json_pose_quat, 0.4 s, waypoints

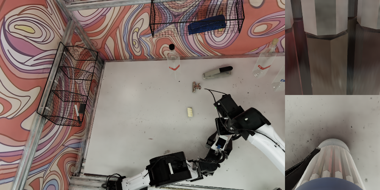R 275 -141 199, 28 4 -96, 16 -99 1, 63. L 274 -143 82, 89 -45 -1, -45 -89 -1, 60. Camera -7 2 1064, 43 23 -88, 10 -97 -21
{"right": {"position": [0.275, -0.141, 0.199], "rotation": [0.009, -0.987, -0.081, -0.141], "gripper": 0.063}, "left": {"position": [0.274, -0.143, 0.082], "rotation": [0.158, 0.692, -0.168, 0.684], "gripper": 0.060}}

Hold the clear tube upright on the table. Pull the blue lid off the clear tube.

{"right": {"position": [0.279, -0.140, 0.228], "rotation": [0.007, -0.987, -0.084, -0.138], "gripper": 0.048}, "left": {"position": [0.271, -0.136, 0.053], "rotation": [0.132, 0.706, -0.194, 0.668], "gripper": 0.045}}
